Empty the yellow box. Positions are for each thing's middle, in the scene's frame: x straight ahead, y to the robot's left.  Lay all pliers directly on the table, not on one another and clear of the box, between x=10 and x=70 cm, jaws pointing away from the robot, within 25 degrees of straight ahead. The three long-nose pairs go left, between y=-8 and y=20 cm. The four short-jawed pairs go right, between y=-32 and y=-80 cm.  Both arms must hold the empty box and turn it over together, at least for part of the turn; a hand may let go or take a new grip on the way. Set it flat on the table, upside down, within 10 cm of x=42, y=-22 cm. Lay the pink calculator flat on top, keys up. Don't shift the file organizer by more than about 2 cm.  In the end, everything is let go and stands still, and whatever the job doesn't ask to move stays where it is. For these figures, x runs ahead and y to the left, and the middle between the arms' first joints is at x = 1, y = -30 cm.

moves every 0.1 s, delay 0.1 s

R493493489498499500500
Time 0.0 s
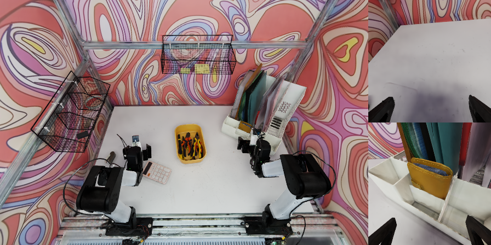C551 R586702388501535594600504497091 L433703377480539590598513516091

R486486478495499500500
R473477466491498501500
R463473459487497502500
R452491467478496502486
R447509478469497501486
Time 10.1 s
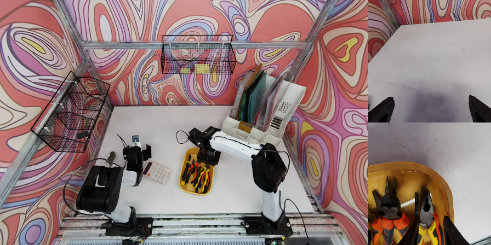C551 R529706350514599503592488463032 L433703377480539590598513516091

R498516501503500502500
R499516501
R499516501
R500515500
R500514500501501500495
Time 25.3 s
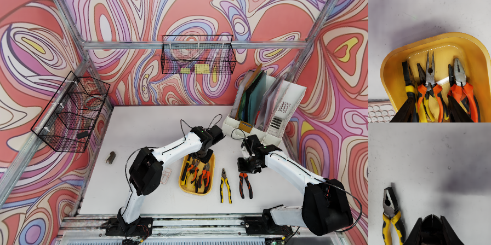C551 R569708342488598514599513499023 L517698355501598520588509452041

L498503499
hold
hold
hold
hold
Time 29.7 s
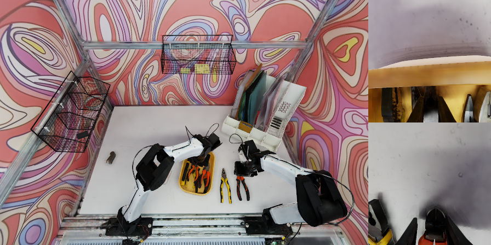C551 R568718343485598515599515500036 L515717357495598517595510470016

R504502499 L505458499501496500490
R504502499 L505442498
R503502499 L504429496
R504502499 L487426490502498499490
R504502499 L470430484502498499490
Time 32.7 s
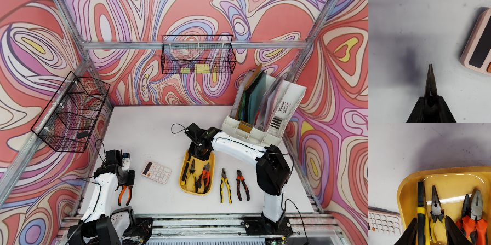C551 R510698359482596520592524469036 L429709332502596529600498500016

L499494506
L499496504
hold
hold
hold
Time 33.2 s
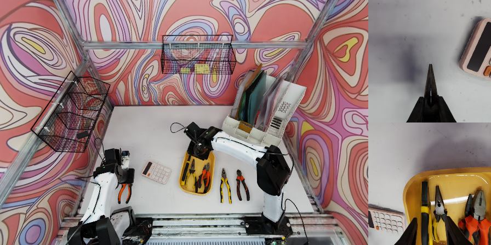C551 R510698359481596520592524469036 L428707334502595531600499500016

R500504497500502500490 L500510499
R499508496500503500490 L500520499
R495517497500503500493 L500528499
R493523499 L500534496
R490527502 L500529496
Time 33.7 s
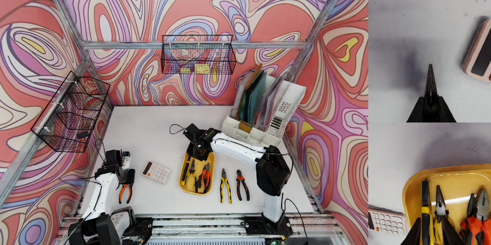C551 R508700358481596521591526468027 L428713334502595531600498500016

R488531503 L500524499
R491534502 L500516499
R494531501 L500512498
R498527500 L500508496
R501525500 L501508495
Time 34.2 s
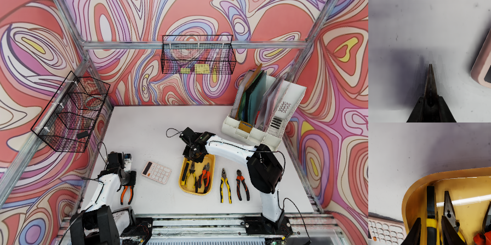C551 R504708360480596522591526467027 L428717336501594533600499500016

R503525499 L502509493
R503524499 L502509492
R503523499498500498500 L502508493
R503522500 L501505495
R503519500498500498500 L500503497
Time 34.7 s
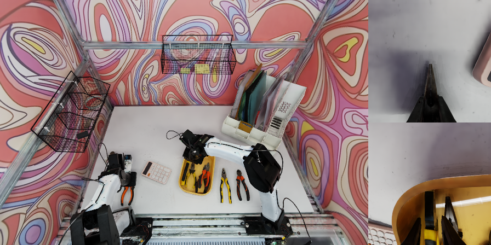C551 R504712360480595522591527467027 L428718335501595532600499500016

R504517499498500497500 L500503497
R505514498498500497500 L500503497
R505513498498500498500 L501503497
R505513498498500498500 L501503497
R505513498498500498500 L501503497
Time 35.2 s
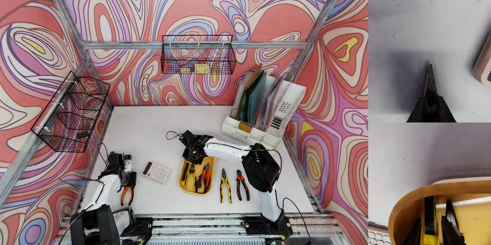C551 R504713360480595522591527467026 L428718335501595532600499500016

R504511498498500498500 L500503497
R504508499 L500503497
R503504499 L500503497
R503503499 L500503497
R502502498 L501503497
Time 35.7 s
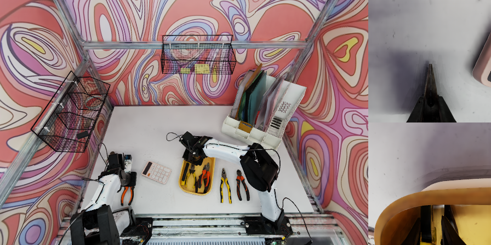C551 R504715360481596522591526467026 L428718335501595532600499500016

R502502498 L501503497
R502502498 L501503497
R502502498 L500503497
R502501498 L500503497
R501501499 L500502497
L501503497
L501503497
R500500500499500500473 L500503497499500500517
R500500500500500500473 L500503497499500500517
R502501498499501499487 L500502497499500500515
R502501498499501499487
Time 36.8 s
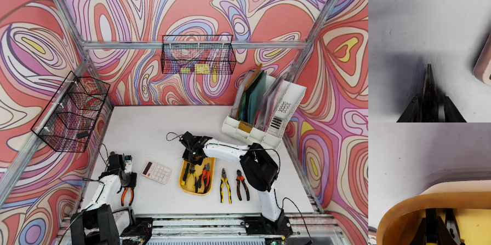C551 R504715360480596522591526468014 L428719334502595532600498499032

R502501498499501499487
R502501499
R504488500
R507476502
R508461501
R506447502
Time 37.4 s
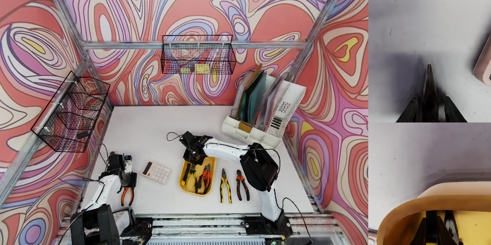C551 R507715359484597519592521466012 L428719334502595532600498499032

R502427502503500503490 L500485500
R499410502505499506490 L500470500
R504399502508499510490 L500448502
R513396499509498512490 L500433505
R535420494509498515490 L516435505500501500500
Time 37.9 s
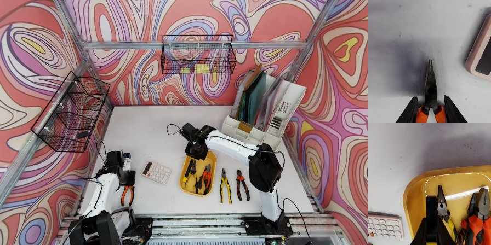C551 R510694358487598517592518465012 L428706335501595533600500499032

R551445490509496517490 L532444502497502499500
R560467488509495520490 L552467503494502498505
R556476491511493522490 L559484505493500499505
R545475498514492525490 L562496509493497499506
R540473502517490527490 L561496515496495500500
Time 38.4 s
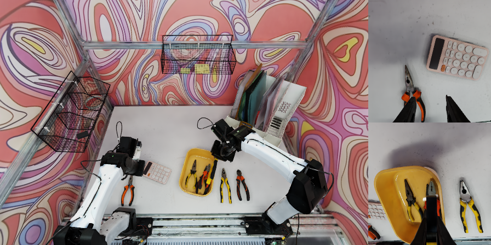C551 R541689349478596515588526460012 L449693337505596526599499484038

R539474502518489527490 L561494521499493500505
R541476501519488526490 L563491524502494499500
R539485500519487524490 L565494525502495499500
R538493499519486522490 L566497525501495499500
R535505499519485520490 L567501525501496498500
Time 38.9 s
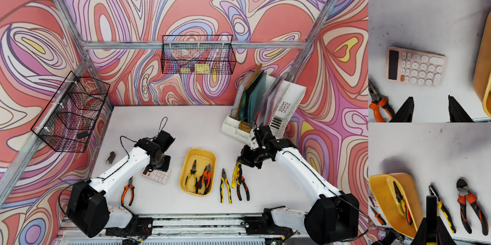C551 R568691345458588521578547459012 L475693343503598520598501481042

R533512499520485518490 L568504524501497498500
R531516500521485516490 L567507523501498498500
R532520502521486515490 L568508523501498498500
R527515506521487513490 L559508520501498498500
R523510508522488511490 L549507516501498499500
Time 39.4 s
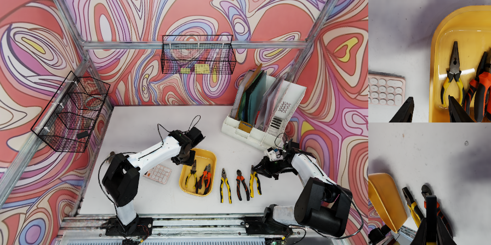C551 R587706339443579522570561463012 L502697351504598518597500478042

R510498511521489507490 L529503510
R500489513519492505490 L514500506
R495483514517494504490 L503499503
R494483514514497504490 L502498503
R495484513513498504490 L502498504
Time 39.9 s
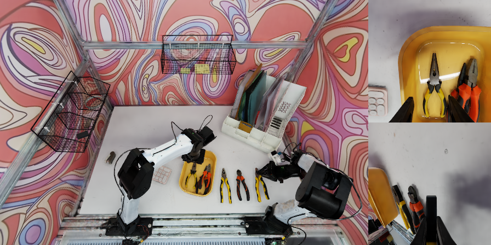C551 R590709338439576523571565474012 L509699353504598518598500478042

R495484513512499504490 L502499504
R496485512510500504490 L501501503
R497487510508500503490 L501502501
R498490508506501502490
R499494506504501501490
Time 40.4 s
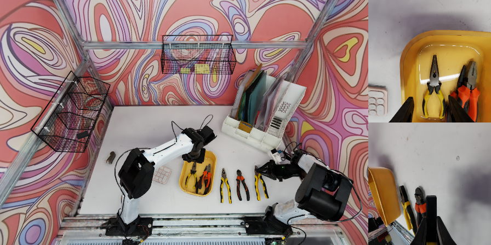C551 R589706341436572528569569480012 L509699354504598519598500480042

R500496504
R501499502
hold
hold
R501510500 L502509498500502499493
R501520500 L503519496500504500493
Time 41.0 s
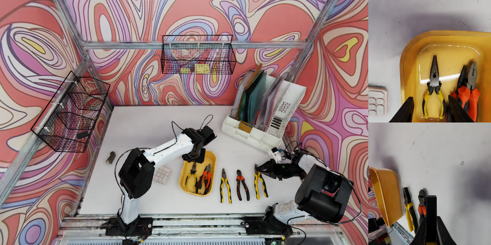C551 R589705342436571531569570483012 L509698354504598519598500480040

R500527499 L503527495499503500495
R498533496497500501490 L501531495499503500500
R497530495497500502490 L501530498
R498526496 L501528499
R498518496 L502526500
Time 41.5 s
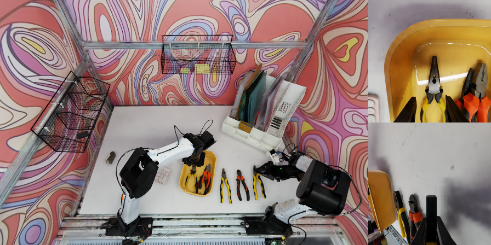C551 R590713343436571531569570483012 L510708352504598519598500479035

R498512496 L502524500
R497508495 L501523499
R497508494497500501490 L500521499
R496508493496500502490 L500519499
R496508492496500502490 L500518499
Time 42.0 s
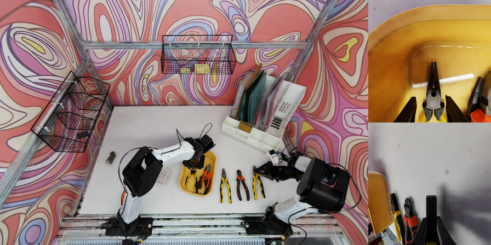C551 R590715343437571532570570484012 L510714353504598520598500479035

R496507493497500502490 L501516499
R497504494 L501515499
R499502498 L500512498
L499509497
L498507497
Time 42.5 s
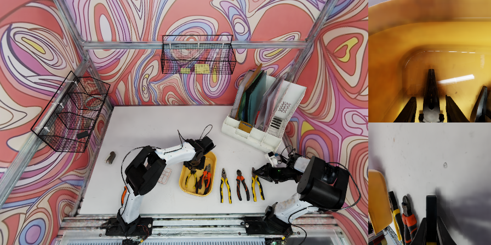C551 R589716342436570530569570482012 L511717354505598520598499479035

L498507496
L497506496
L498504497
L500502498
L500502499
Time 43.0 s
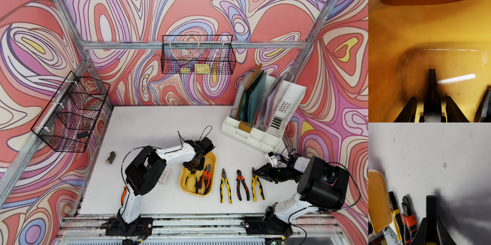C551 R589716342436570530569570482012 L511719353505598520597500477035

L500502498
L500502499
L500501499
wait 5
R500500499499500500518 L499501499499500500465
R500500499500500500518 L499501499500500500465
R500500499499500499515 L498501499500500501481
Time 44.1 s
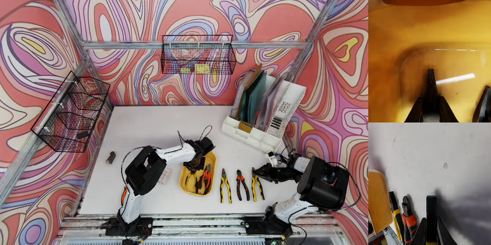C551 R589716342435570531568571482028 L511719353505598519597499477020

L498501499500500501481
R501501498 L498501499500500501481
R502501498 L498501499
R502501499 L500489500
R502501499 L501476501
R509493495 L502461502
